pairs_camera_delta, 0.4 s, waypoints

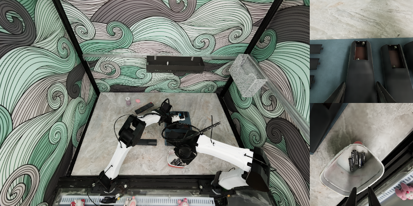R 155 313 753, 2 64 77, 64 59 -50, 18. L 170 164 989, 74 44 51, -3 78 -63, 45. Camera 901, 2 -64 -77

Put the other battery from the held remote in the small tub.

R: position x=+0 y=-1 z=-3 rotation rx=+0.3 ry=-0.1 rz=+0.3 grip=-1 | L: position x=-5 y=+15 z=+9 rotation rx=-1.4 ry=-1.1 rz=+0.7 grip=-4
